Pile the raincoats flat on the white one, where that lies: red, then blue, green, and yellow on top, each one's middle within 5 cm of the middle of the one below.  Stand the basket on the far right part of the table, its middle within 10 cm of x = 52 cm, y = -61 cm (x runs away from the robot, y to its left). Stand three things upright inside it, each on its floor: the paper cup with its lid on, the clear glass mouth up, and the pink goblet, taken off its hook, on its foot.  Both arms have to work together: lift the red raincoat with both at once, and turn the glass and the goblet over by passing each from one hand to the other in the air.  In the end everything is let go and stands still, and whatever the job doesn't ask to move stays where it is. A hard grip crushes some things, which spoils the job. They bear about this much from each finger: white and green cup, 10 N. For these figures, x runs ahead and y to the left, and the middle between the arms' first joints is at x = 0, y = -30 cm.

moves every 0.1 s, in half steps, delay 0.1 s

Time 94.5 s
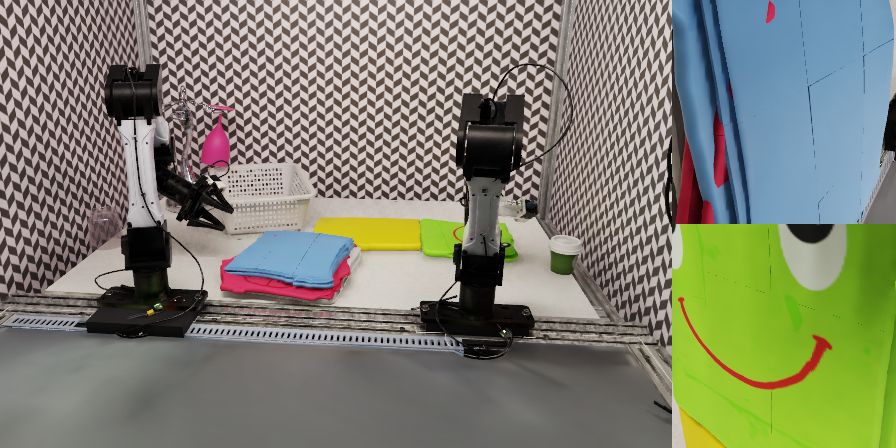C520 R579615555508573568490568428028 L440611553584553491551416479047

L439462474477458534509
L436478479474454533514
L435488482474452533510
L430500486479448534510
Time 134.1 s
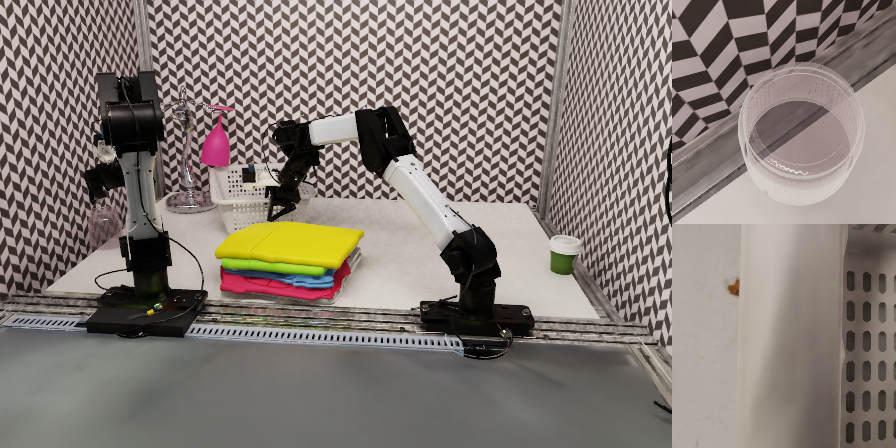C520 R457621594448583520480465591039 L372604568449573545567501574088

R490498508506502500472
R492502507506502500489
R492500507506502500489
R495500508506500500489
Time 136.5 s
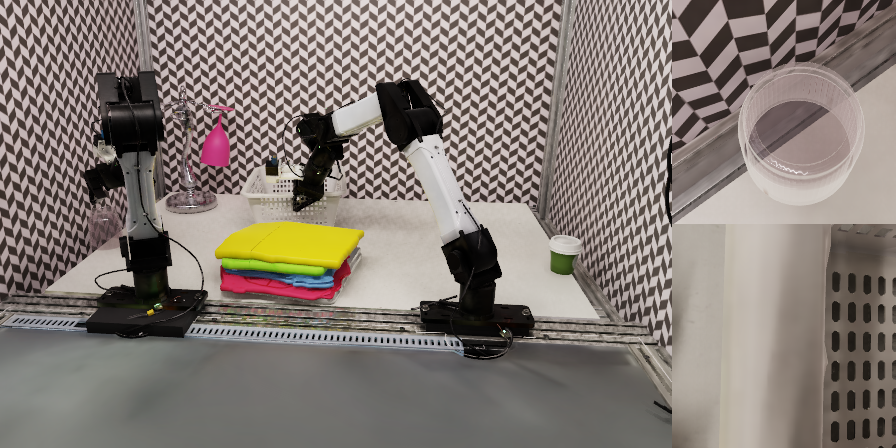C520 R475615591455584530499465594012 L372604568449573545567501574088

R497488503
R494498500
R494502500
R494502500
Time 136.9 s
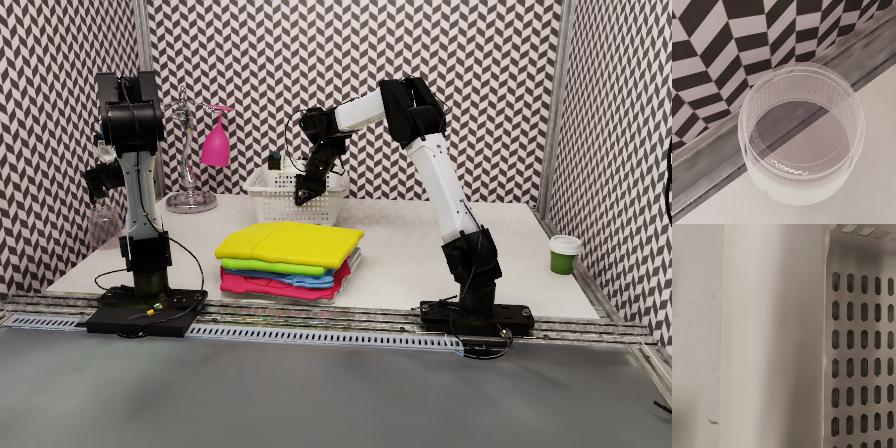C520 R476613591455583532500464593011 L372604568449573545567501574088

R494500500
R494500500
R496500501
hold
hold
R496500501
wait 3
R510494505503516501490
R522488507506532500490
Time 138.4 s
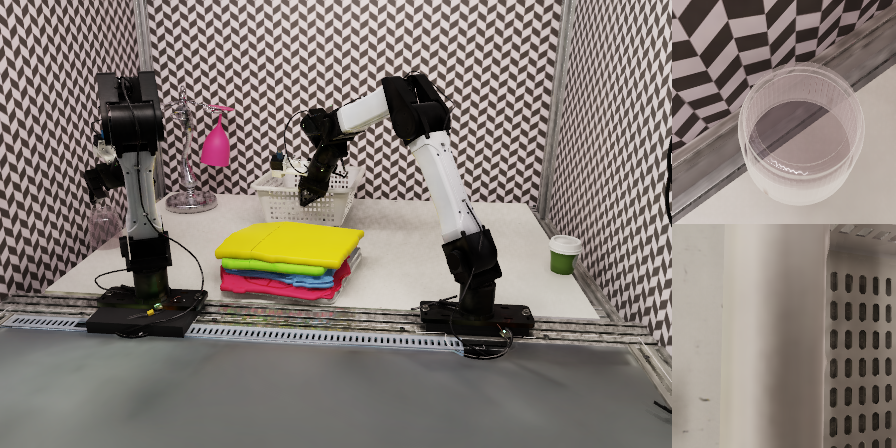C520 R481613591464583542518462591011 L372604568449573545567501574088

R549460528518566497490
R553458533518568497490
R565462535516570496490
R572468537516570496490
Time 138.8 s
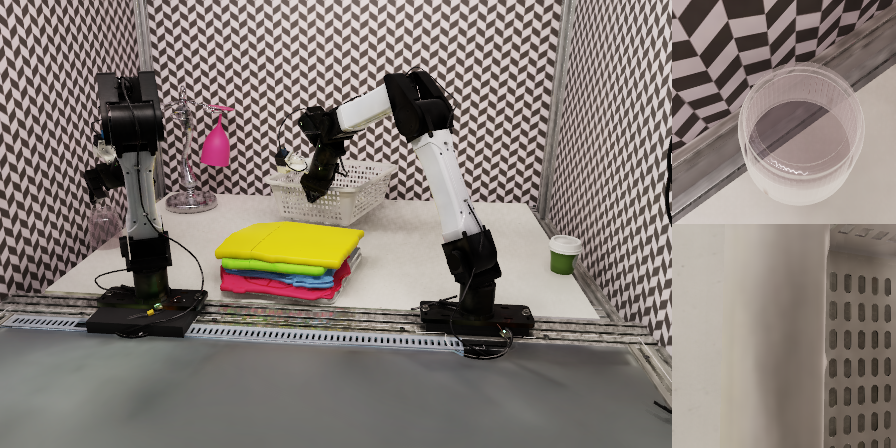C520 R486611594479582553542458581011 L372604568449573545567501574088

R581470538511572496490
R588472539511572494490
R590474541508572493490
R596482545507574491490
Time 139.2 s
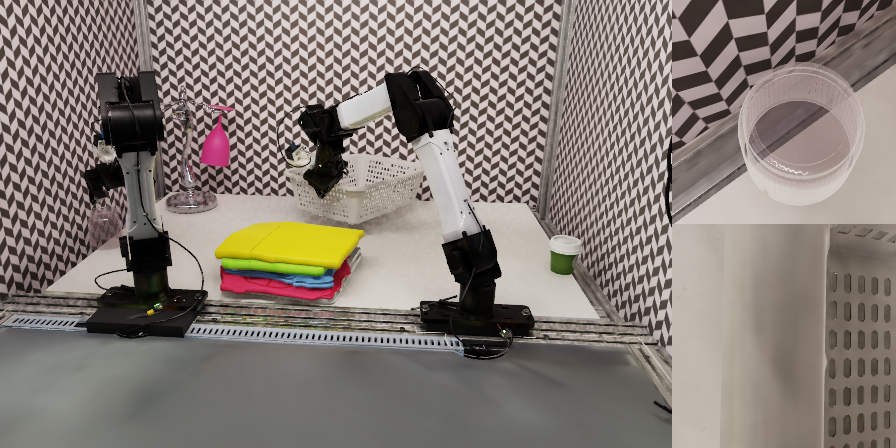C520 R494608598493580560563457565011 L372604568449573545567501574088

R603500540504576488490
R607520534499574485490
R610536525494572483490
R612538520494572483490
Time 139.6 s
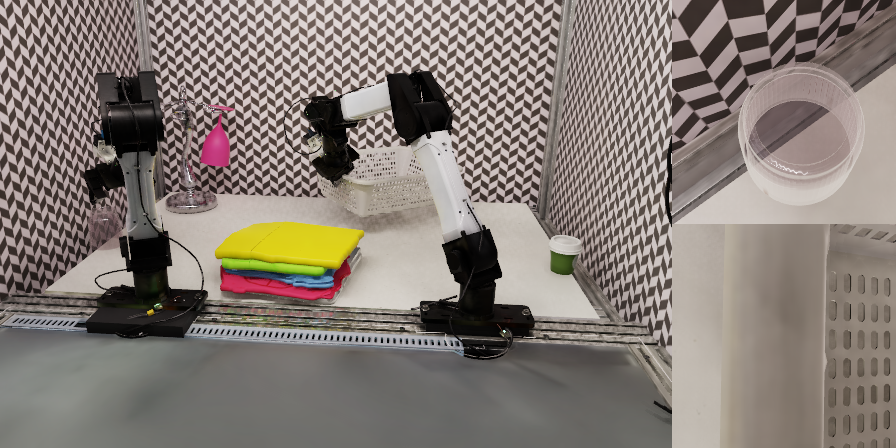C520 R504606605510579560581459541011 L372604568449573545567501574088

R617540516495570482490
R621540510495568481490
R615544505495562481490
R608546502495558481490
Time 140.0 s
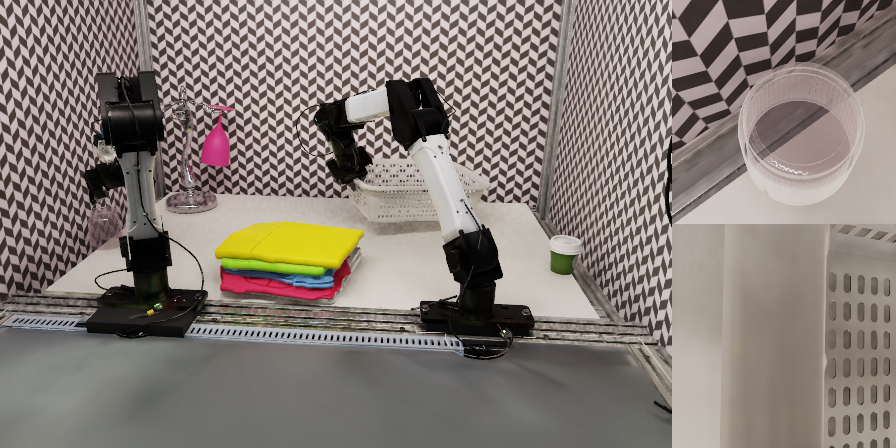C520 R517610609525581553590461517011 L372604568449573545567501574088

R588548496495544481490
R572548492495534481490
R556548490497524480490
R550554485494518479490
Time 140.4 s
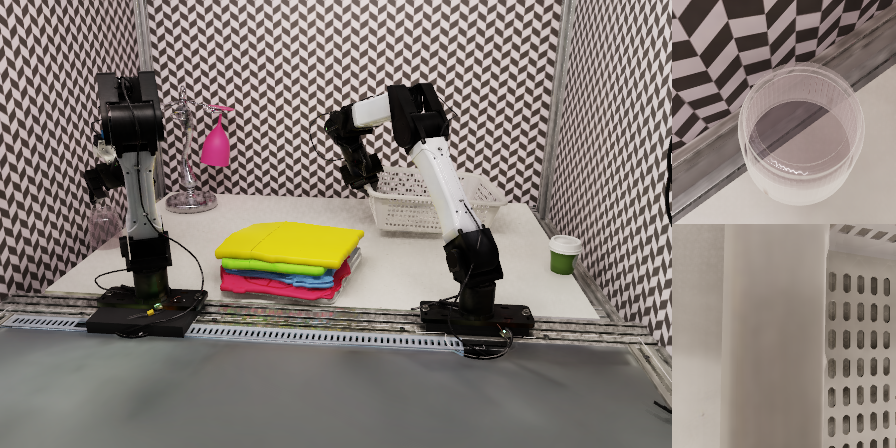C520 R524614610532581548592462503011 L372604568449573545567501574088

R544552486494516479490
R536542488494514483490
R531534492494512485522
R531534491494512485522
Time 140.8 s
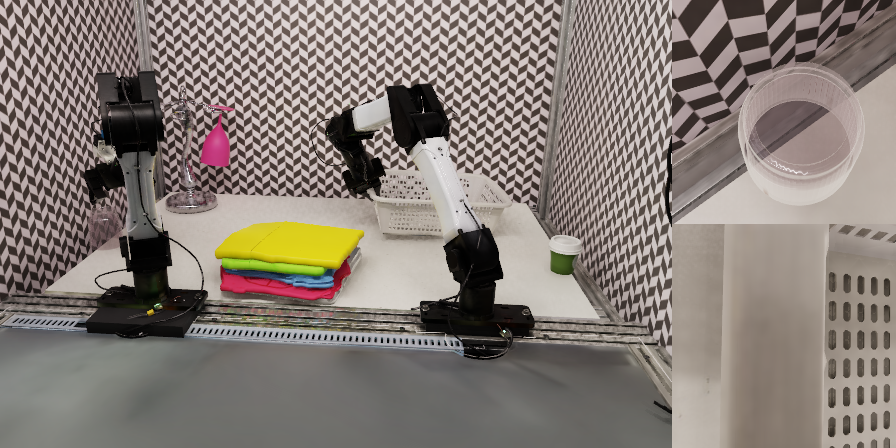C520 R526616610535580548591460501015 L372604568449573545567501574088

R531534491494510485517
R531536486492510484500
R527534486491508486500
R522530485489506489500
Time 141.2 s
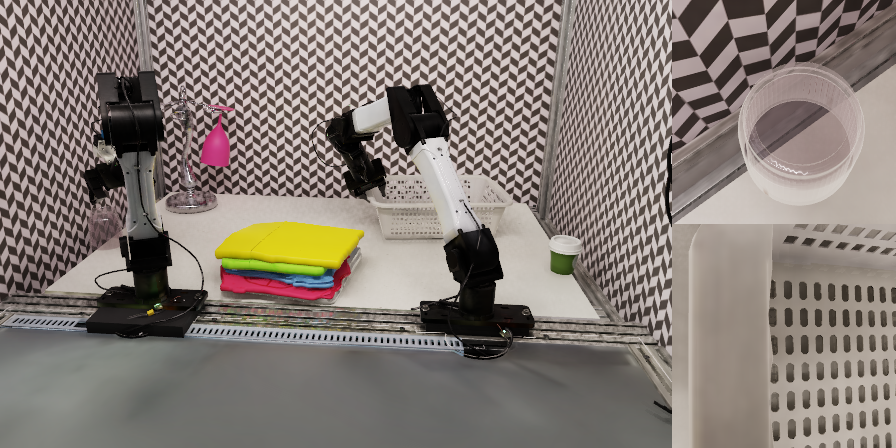C520 R528618610539579548590457497032 L372604568449573545567501574088

R514520486491504493532
R507506489494500496532
R500500494497500499517
R497498497
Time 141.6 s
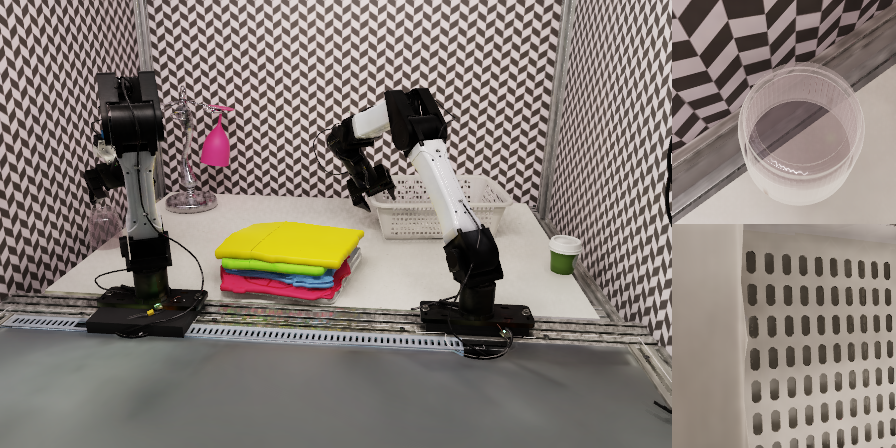C520 R530621609543579544588453497063 L372604568449573545567501574088

R497498497
R496498500
R496498500
R496498501
R481466501
R467436502
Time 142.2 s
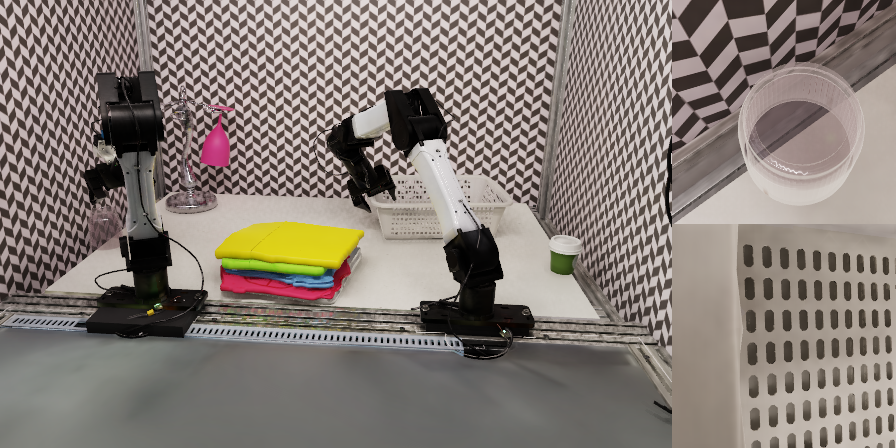C520 R530620608544579543588453497063 L372604568449573545567501574088

R471416496501502504500
R478418483500502504500
R525448448491506505506
R563458429489512511506
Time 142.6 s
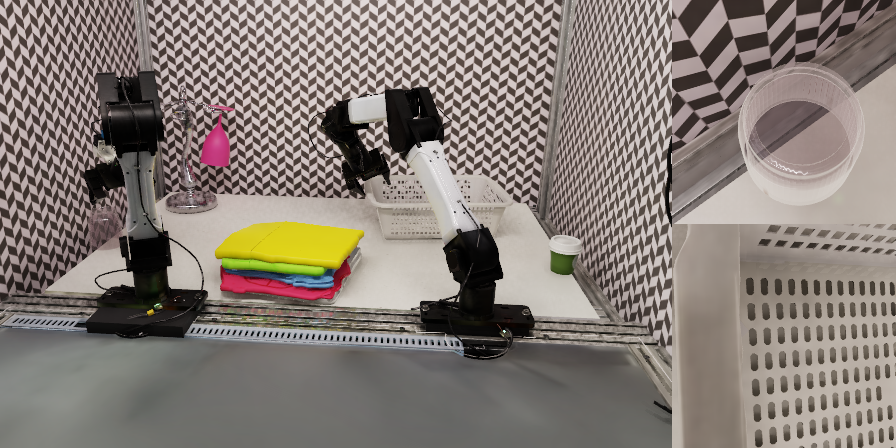C520 R527610608543579543589454496066 L372604568449573545567501574088

R596456410492516518510
R616444411501520525507
R626446416507522529507
R621452424509520531500
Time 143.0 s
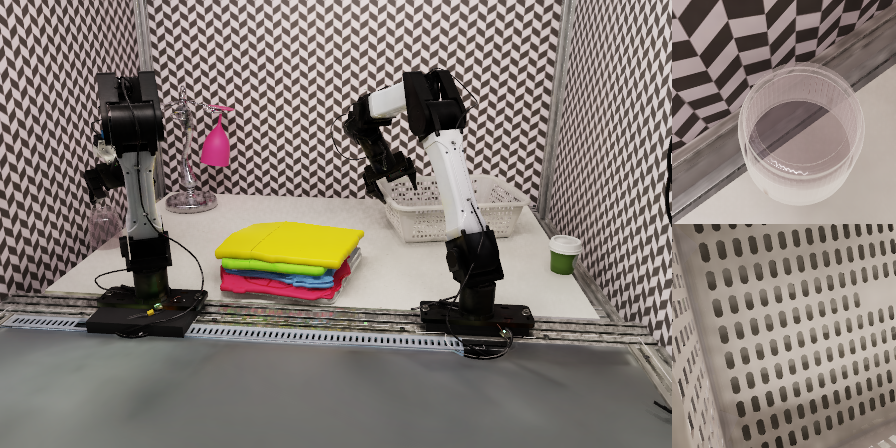C520 R544609592543585531590457492076 L372604568449573545567501574088

R610464428509516531505
R606476425505514530500
R606484424505510530505
R606484424504510528500
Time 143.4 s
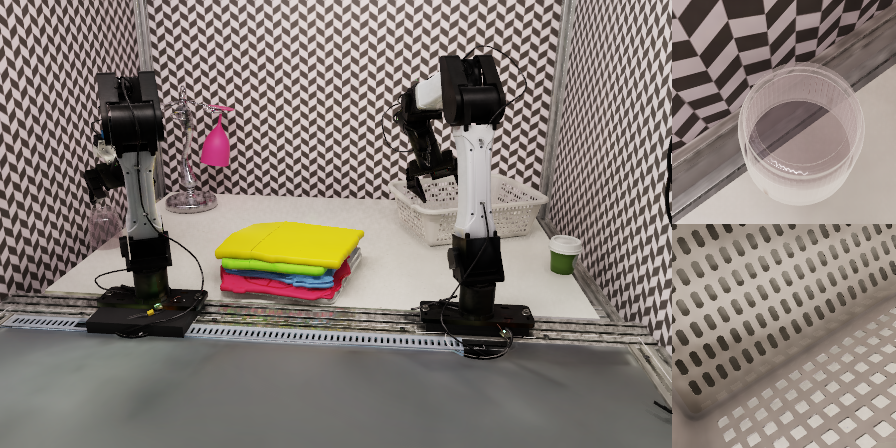C520 R569605574536590523592469475083 L372604568449573545567501574088

R604484424504508528505
R603482427504504528500
R599486428504502526505
R595490428503500525500
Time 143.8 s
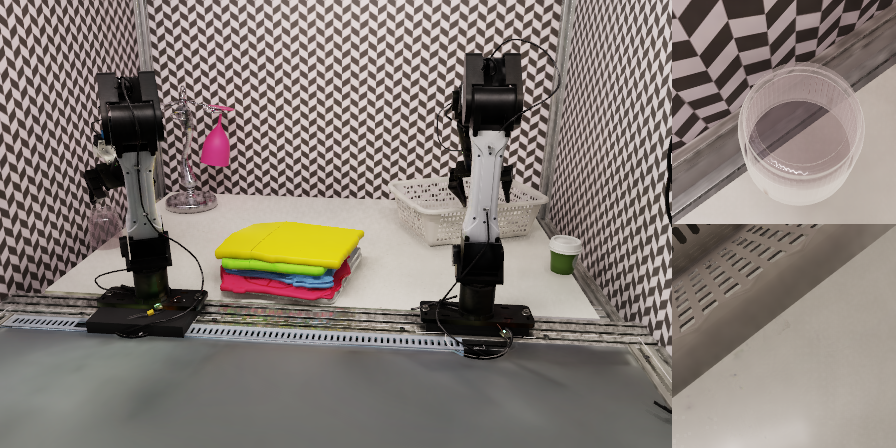C520 R591605559528594518590480462088 L372604568449573545567501574088

R584494429501498525500
R581498431500496523500
R577500432500494523500
R575500437502494523500
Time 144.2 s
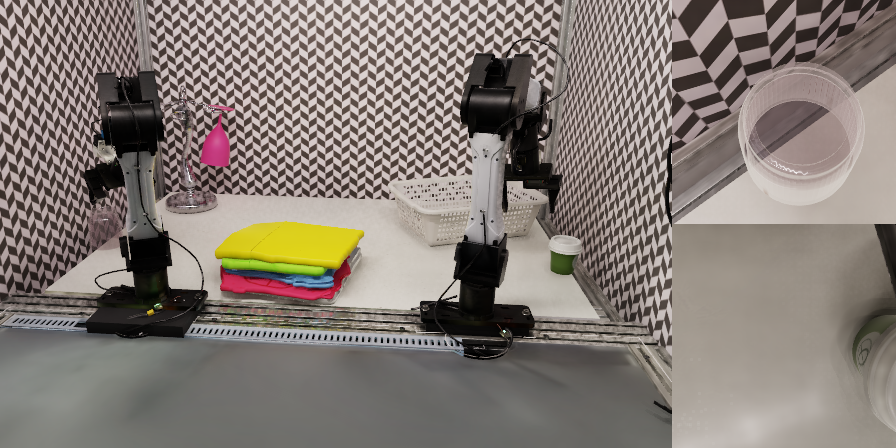C520 R610605545520597513587488453090 L372604568449573545567501574088

R564500450503492520500
R557498465505492518500
R540494481505490513500
R529490491506488511500
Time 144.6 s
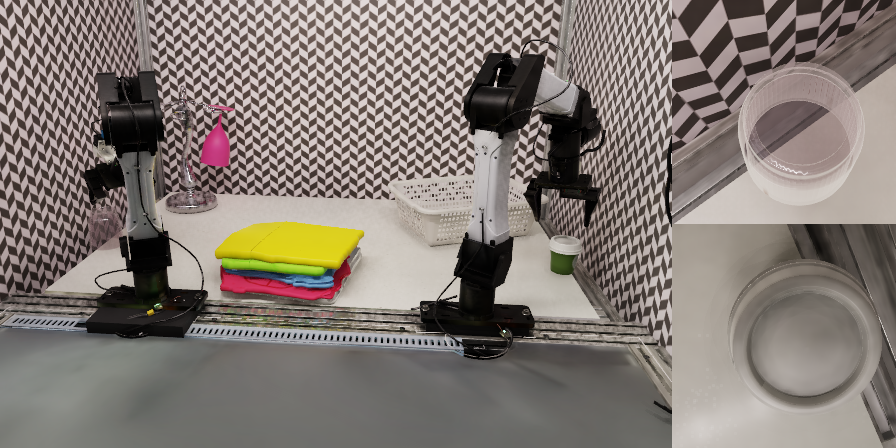C520 R621607535512599510586495448090 L372604568449573545567501574088

R511488502507488506500
R502488510508488505500
R495488515510490503500
R497488514510492503500
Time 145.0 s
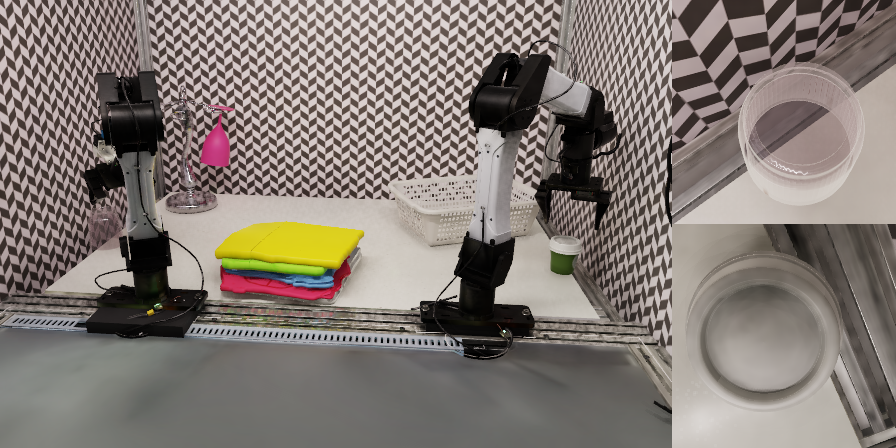C520 R623607533510599510587496450090 L372604568449573545567501574088

R499488513510492503500
R499488513509492501500
R499488513507494502500
R500490511504496500500
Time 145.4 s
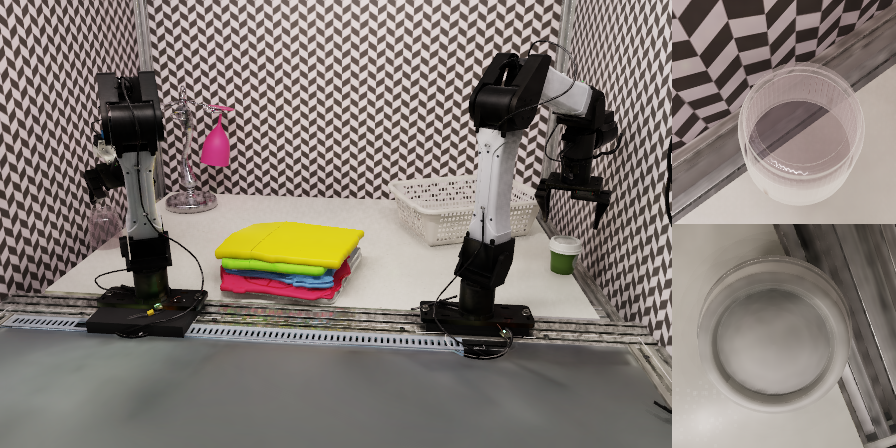C520 R623607534508599512588498452090 L372604568449573545567501574088

R500492506
hold
hold
hold
